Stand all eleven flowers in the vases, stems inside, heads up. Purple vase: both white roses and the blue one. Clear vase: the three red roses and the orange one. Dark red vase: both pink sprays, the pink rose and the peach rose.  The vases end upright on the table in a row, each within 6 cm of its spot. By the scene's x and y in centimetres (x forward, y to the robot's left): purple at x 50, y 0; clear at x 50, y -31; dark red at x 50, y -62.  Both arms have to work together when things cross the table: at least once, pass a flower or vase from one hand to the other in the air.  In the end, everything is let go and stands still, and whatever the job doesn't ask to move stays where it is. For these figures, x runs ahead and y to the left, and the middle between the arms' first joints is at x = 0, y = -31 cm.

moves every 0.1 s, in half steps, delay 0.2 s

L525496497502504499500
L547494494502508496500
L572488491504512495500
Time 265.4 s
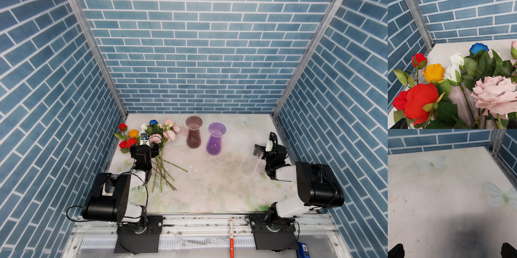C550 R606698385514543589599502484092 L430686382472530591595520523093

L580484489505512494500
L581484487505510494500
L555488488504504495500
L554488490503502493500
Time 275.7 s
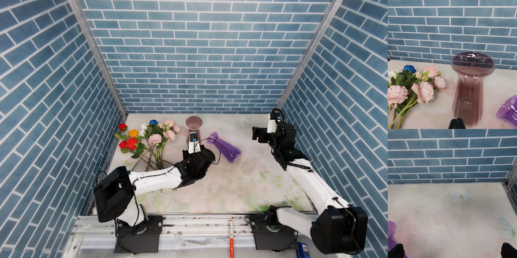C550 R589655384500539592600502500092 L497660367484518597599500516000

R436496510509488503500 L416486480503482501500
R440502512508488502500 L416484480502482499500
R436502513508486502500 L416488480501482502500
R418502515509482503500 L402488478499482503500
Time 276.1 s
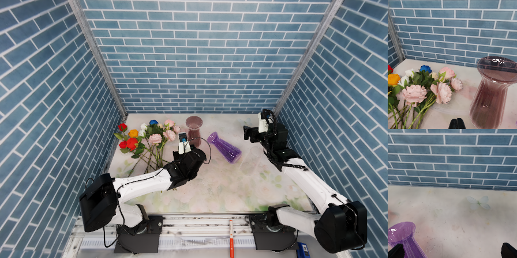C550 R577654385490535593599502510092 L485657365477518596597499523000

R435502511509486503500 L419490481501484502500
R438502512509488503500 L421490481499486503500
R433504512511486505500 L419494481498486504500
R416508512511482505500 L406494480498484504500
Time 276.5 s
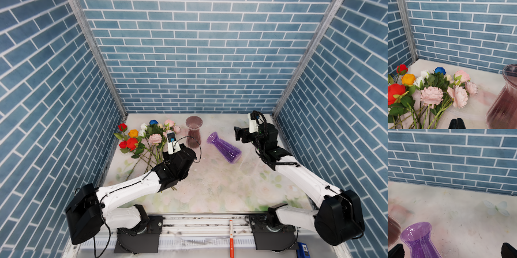C550 R565656387480533592598502520092 L472654363471518594595498530000

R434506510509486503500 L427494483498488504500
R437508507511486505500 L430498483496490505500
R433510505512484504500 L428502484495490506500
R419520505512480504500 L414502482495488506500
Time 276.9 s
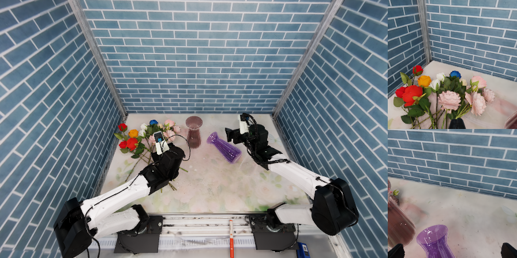C550 R553658388471531591596502530092 L460652361463517591592496538000

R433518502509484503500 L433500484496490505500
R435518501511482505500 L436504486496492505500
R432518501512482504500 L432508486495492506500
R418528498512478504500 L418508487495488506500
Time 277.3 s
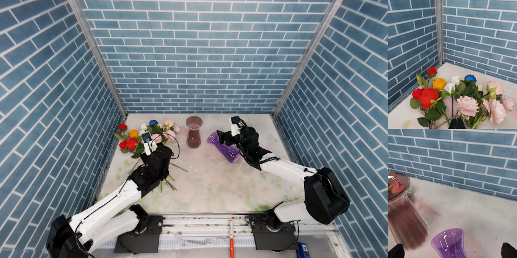C550 R542663389463529588593503537092 L447650359456516588589496545000

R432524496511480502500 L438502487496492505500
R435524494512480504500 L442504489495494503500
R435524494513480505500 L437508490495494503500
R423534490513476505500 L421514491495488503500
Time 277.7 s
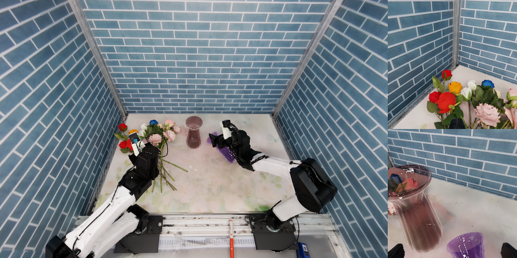C550 R532670389455527585589503546092 L434649357449516585585497552000

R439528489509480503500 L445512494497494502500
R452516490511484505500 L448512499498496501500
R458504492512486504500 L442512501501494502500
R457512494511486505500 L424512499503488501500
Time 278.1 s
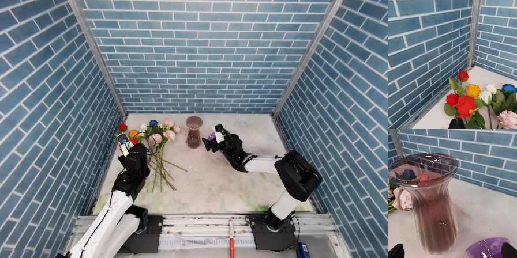C550 R522677388447525581584502554092 L422651355441518579580500560000

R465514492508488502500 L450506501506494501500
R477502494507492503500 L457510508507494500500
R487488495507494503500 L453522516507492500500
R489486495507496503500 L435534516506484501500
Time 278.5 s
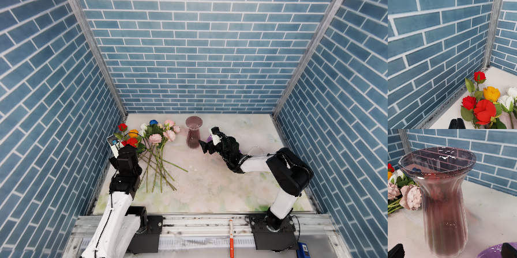C550 R518680388443523579582502558092 L410653354434518573574501567000

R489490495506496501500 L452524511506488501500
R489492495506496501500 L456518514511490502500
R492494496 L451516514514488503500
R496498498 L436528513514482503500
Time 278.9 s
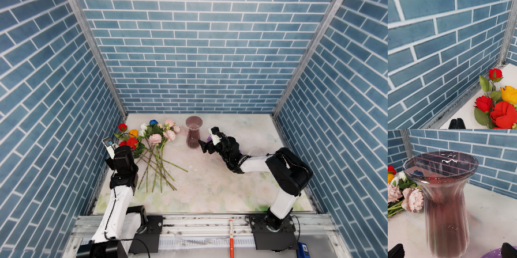C550 R517679388443520579581502558092 L401662355428522566568504573000

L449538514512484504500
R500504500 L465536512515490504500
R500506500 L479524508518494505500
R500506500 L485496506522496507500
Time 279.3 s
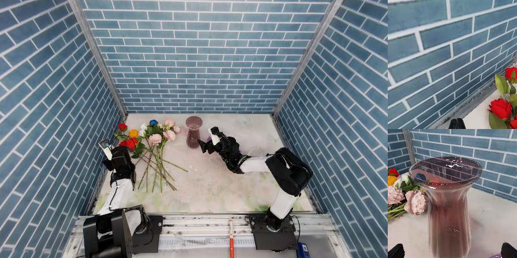C550 R516678387441518579580501559092 L392672357422524558561505579000

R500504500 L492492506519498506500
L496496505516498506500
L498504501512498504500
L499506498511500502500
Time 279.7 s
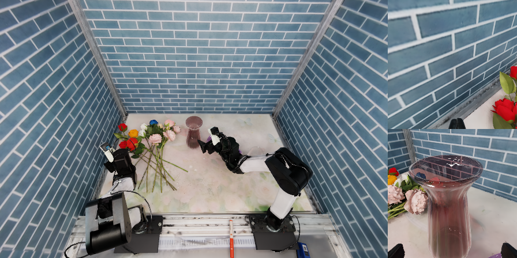C550 R516678387441519579580501559092 L389677358421522558560503580000

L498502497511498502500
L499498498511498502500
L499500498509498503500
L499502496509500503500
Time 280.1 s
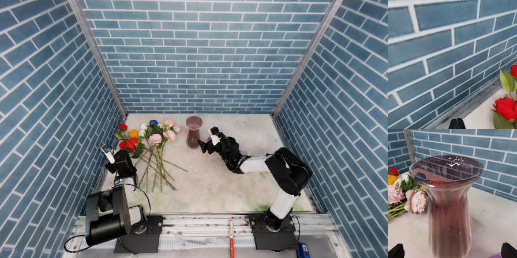C550 R516678387441519579580501560092 L389680358421521558560503580000

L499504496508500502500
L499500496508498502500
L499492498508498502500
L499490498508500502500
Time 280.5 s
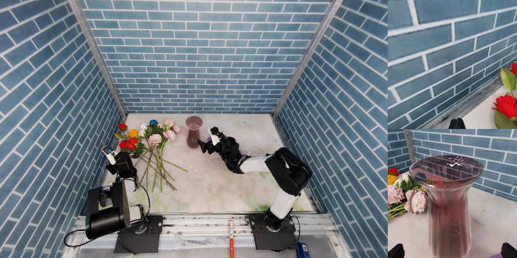C550 R516678387441519579580501560092 L389682358421520558560502580000

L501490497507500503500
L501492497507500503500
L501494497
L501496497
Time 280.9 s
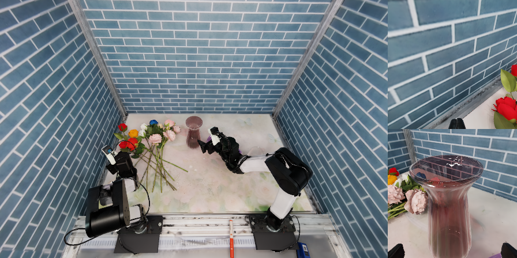C550 R516678387441519579580501560092 L389682358421519558559501580000

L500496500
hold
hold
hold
